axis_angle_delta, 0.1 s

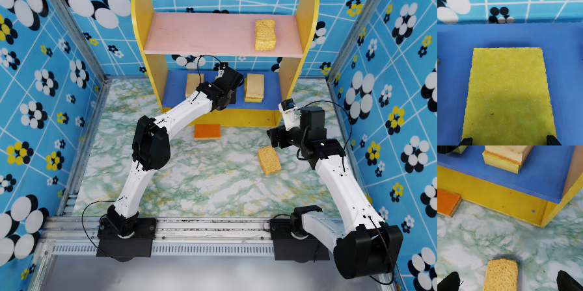R 305 -236 199, 70 26 -67, 34 -94 -1, 87. L 504 -38 162, 73 -4 -68, -6 -100 0, 56. Camera -151 -25 899, 49 1 -87, 0 -100 0

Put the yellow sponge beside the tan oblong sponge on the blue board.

right gripper: 8.7
left position: 0.0 -0.1 -0.3; rotation: 0.77 0.18 -0.61 0.8; gripper: 8.7
